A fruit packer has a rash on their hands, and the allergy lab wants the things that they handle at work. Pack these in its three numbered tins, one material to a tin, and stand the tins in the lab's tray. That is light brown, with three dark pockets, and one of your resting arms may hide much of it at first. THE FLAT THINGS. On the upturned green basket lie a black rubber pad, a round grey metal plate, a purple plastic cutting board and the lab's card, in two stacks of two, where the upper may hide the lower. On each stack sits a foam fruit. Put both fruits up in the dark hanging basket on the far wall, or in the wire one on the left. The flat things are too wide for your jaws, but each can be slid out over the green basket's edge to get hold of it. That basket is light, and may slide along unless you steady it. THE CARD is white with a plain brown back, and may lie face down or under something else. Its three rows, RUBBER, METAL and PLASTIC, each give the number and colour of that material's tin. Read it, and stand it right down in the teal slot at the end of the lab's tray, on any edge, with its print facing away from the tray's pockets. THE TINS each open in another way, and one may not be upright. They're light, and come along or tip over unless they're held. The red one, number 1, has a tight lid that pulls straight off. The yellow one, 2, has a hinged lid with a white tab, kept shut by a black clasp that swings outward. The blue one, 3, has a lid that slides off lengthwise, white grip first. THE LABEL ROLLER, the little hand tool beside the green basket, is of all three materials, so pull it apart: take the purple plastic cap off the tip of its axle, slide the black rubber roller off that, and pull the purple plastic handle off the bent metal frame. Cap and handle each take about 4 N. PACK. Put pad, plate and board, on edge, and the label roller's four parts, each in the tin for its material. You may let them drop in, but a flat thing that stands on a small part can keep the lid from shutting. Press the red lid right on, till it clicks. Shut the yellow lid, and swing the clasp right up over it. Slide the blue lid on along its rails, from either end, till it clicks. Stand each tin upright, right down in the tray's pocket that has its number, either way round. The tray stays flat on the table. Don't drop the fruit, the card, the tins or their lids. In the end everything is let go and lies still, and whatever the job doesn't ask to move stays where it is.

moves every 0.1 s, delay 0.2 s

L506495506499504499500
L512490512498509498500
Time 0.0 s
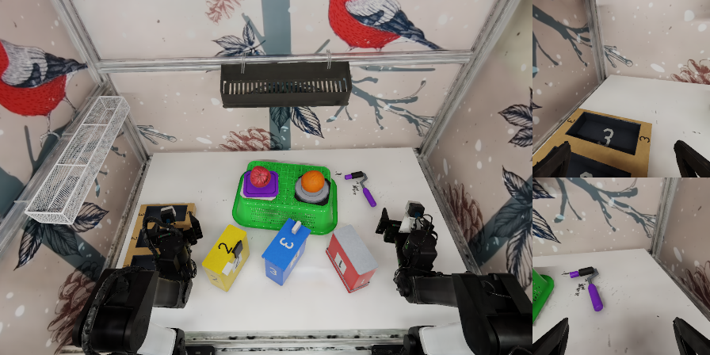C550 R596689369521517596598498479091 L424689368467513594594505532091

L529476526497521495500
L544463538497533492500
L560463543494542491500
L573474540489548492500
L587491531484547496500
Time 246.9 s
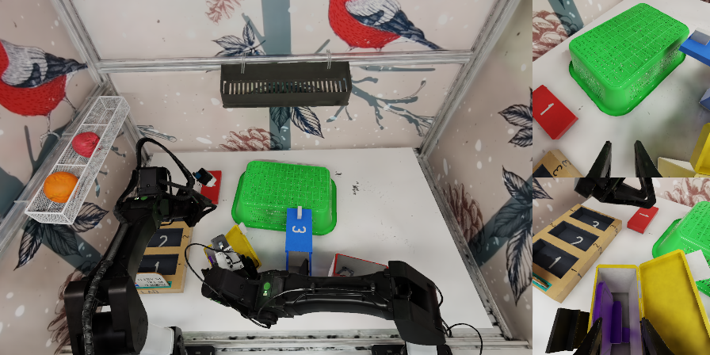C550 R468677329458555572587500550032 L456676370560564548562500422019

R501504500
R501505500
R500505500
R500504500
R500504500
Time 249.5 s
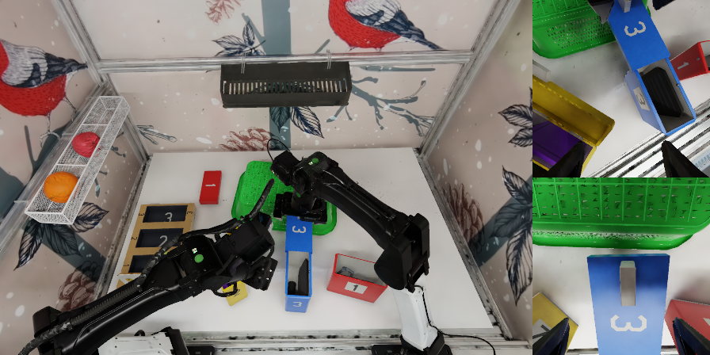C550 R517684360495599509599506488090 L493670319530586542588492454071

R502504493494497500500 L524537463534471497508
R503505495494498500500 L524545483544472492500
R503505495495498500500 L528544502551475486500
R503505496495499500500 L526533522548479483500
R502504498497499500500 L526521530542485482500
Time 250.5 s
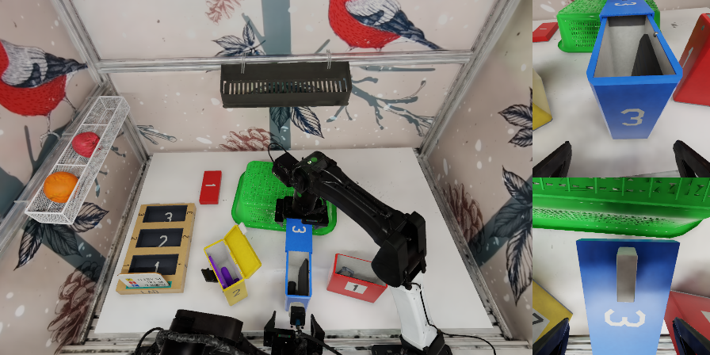C550 R518685356494600500599506491090 L512702302506542591600503492090

L507489507510502499500
L506490506509502501500
L505491506509502501500
L504493505508501502500
L502494504506501502500
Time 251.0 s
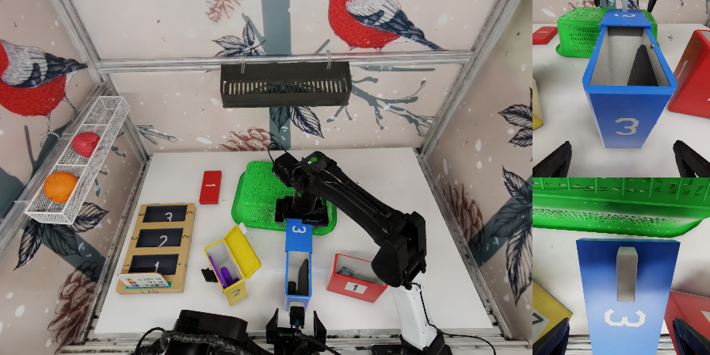C550 R518685356494600500599506491090 L513701303508537593600498492090

L500495503504501502500
L498496502
L498498501
L498500500
L498500500
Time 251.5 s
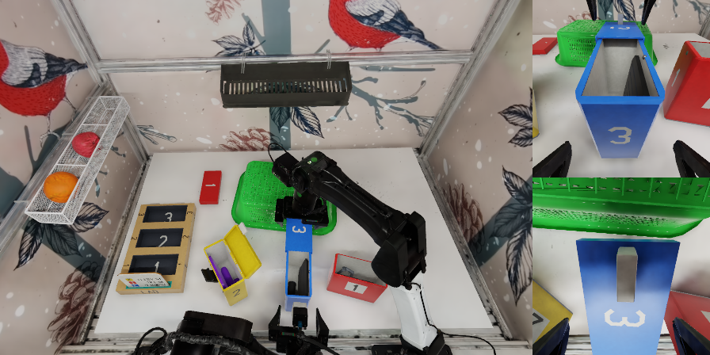C550 R518685356494600500599506491090 L515700304509531595600499491090

L498501500
hold
hold
hold
hold
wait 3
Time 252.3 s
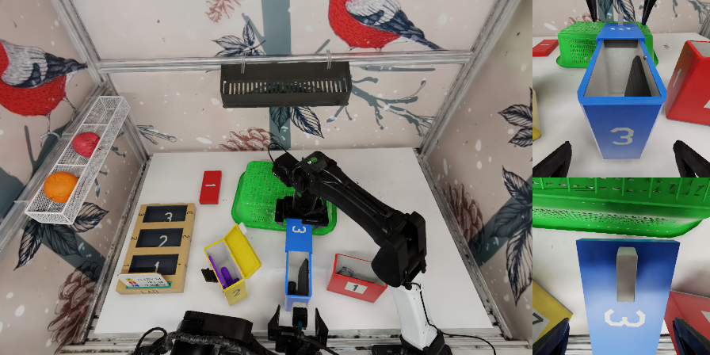C550 R518685356494600500599506491090 L514700304508531595600500491090

hold
R500508499499500498500 L501501503
R500516498497501497500 L501502507
R500522497495501495500 L502503511
R501528496494501494500 L503504513
R501523496495501495500 L506504513
R501514495497500497500 L507503512
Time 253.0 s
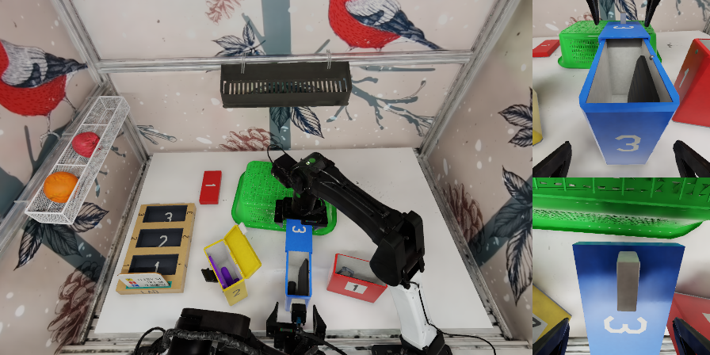C550 R518688357496600499600504491090 L513701307507531595600502492090

R501506496 L508502510501501497500
R501504496 L509501509501501497500
R501503496 L508499505501501497500
R501503496 L507498503501501497500
R501502497 L506496500501501497500
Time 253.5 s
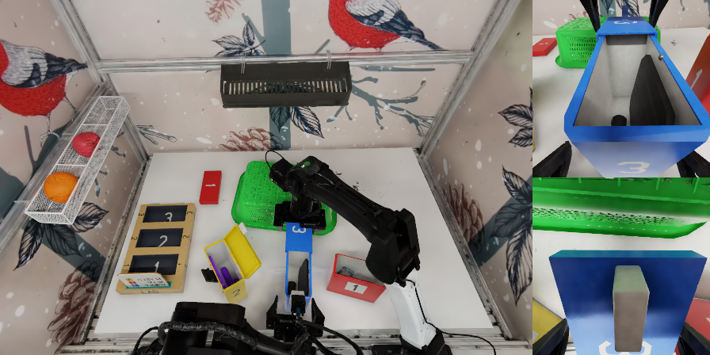C550 R518692356498600496600501491090 L513703312506533594600503492090

R500500498 L505496500502501497500
L504497500502500497500
L504497500502500497500
L503497500501500497500
L503497500
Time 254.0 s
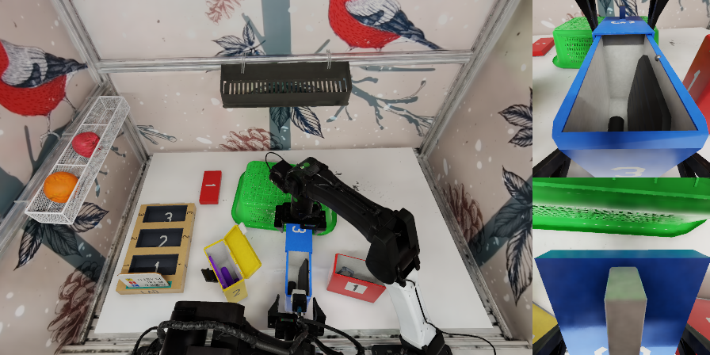C550 R519693356499600495600500491090 L514703312507532594600502492090

L502498500
L502498500
hold
hold
R500499500500500500460 L501499500500500500460
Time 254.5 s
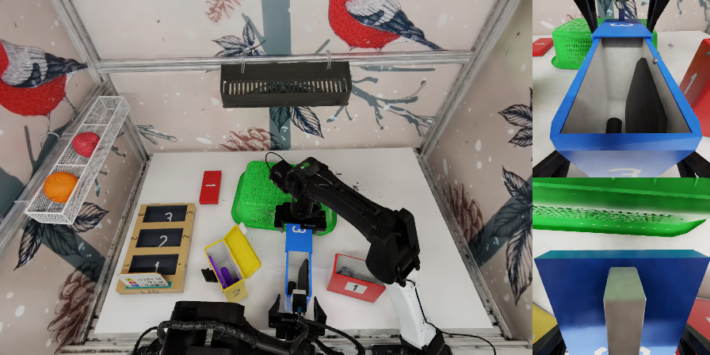C550 R519693356499600495600500490090 L514703312508531595600500492090

R500499500500500500460 L501499500500500500460
R500499500500500500460 L500499500500500500460
R500499500500500500460 L500499500500500500460
R500499500500500500460 L500499500500500500460
L500499500500500500460
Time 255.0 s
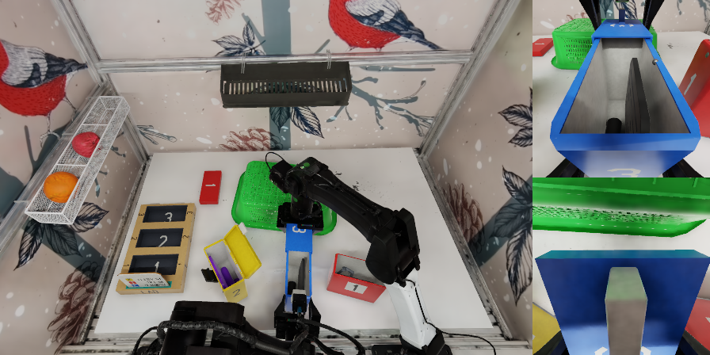C550 R519693356499600495600500490075 L515702312508531595600500492062

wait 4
R500499498501500500490
R500498496503500500490
R500498494504499500490
R500498491506499499490
R498499481505498500490
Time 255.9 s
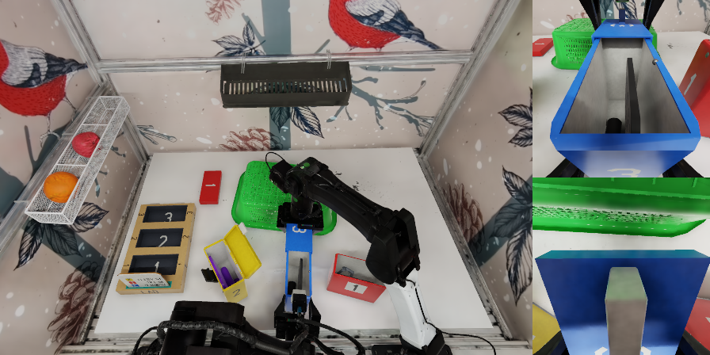C550 R519693356499600496599500490075 L515702312508531595600500492062

R497499473503499500490
R497500466
R497500463
R497501460
R497501459
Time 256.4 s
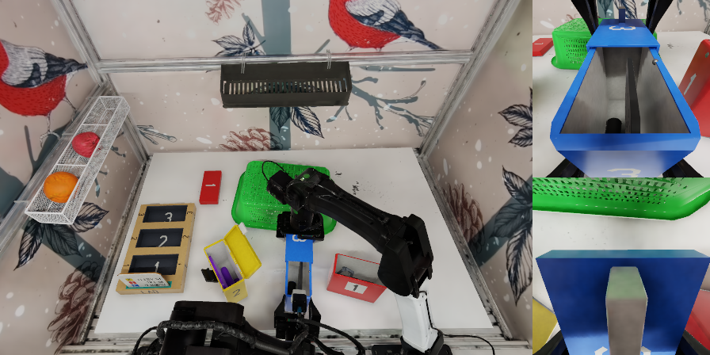C550 R518693346500600500600500491075 L515702312508532595600500491062

R497501458
R497501459
R498501463
R498501467
R499501474
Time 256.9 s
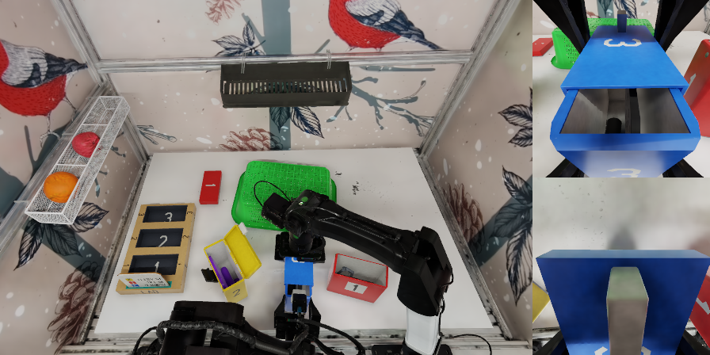C550 R516692331501600500600499492075 L515702312508532595600500492062

R499501479
R500501486
R500501491
R500501491
R500501491
